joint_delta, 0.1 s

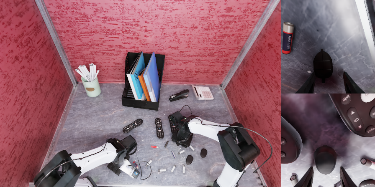R joints 29 103 59 -45 -1 59, 261 -161 13, 0 0 -100, -50 -87 0, 47. L joints -45 79 36 -49 0 77, 129 177 23, -2 2 -100, -85 53 2, 53. Camera -111 81 910, 65 -1 -76, -1 -100 1

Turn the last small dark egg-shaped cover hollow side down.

R498478515467499497501 L506525487556500510501
